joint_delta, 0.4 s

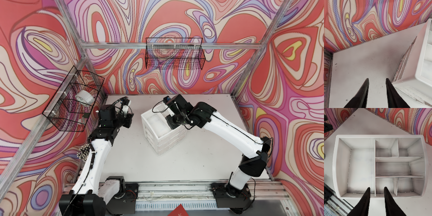R joints 54 100 110 -65 13 15, 283 26 288, 50 33 -80, 57 -82 1, 28. L joints -1 61 55 -26 17 15, 343 255 260, 81 -30 -50, -37 -93 -6, 31. Camera -123 75 879, 63 -1 -77, -1 -100 0

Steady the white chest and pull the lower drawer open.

R545303213640546523506 L461566666333581584491
